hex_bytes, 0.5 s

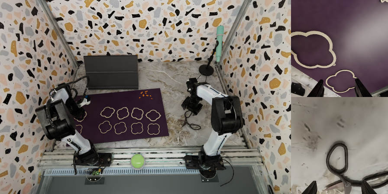R 261 875 486, -1 100 -1, 76 0 -65, 61. L -425 853 445, 1 100 -5, 84 -4 -54, 41. Camera 928, -2 82 57, 100 2 0

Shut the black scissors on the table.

7808C18057F77F9ADC3827888C85457FB7F7803224
